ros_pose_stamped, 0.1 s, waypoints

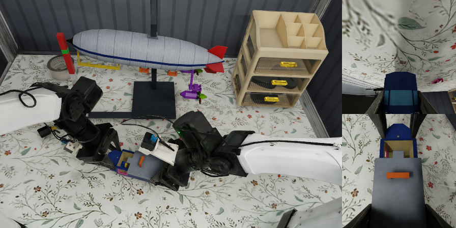R 193 -9 78, 18 64 -75, 96 -28 0, 66. L 227 111 72, -13 -50 -85, 96 -27 1, 42. Camera -122 2 696, 63 -6 -78, -4 -100 5
right_pose: {position: {x: 0.1925, y: -0.0085, z: 0.0779}, orientation: {x: -0.748, y: -0.561, z: -0.283, w: 0.214}}
right_gripper: {position: 0.0661}
left_pose: {position: {x: 0.2274, y: 0.1113, z: 0.0719}, orientation: {x: 0.770, y: 0.578, z: -0.211, w: 0.168}}
left_gripper: {position: 0.0418}

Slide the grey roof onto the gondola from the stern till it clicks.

right_pose: {position: {x: 0.1991, y: 0.0072, z: 0.0819}, orientation: {x: -0.744, y: -0.563, z: -0.294, w: 0.209}}
right_gripper: {position: 0.0557}
left_pose: {position: {x: 0.2274, y: 0.1133, z: 0.0679}, orientation: {x: 0.773, y: 0.579, z: -0.206, w: 0.161}}
left_gripper: {position: 0.0320}
